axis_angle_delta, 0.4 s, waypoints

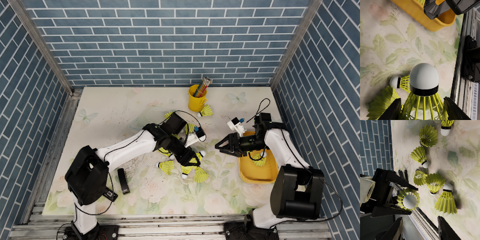R 281 -200 165, 12 84 -53, 6 -54 -84, 43. L 251 -96 129, -17 -68 -71, -83 -29 47, 54. Camera -107 -22 926, 57 -2 -82, -2 -100 1

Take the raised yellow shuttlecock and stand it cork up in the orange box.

right position: -0.2 2.0 0.6; rotation: 0.99 -0.15 0.08 7.5
left position: 1.5 -1.4 1.1; rotation: -0.81 -0.29 -0.51 7.6; gripper: 4.7
